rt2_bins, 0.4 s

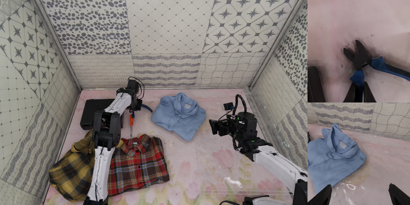R 376 -237 169, 84 22 -49, 26 -97 0, 91. L 569 199 26, 41 -2 -91, -19 -98 -6, 14. Camera -112 77 893, 64 0 -77, -1 -100 -1

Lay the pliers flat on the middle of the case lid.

0 128 128 128 128 128 128 5 118 145 136 120 131 122 255
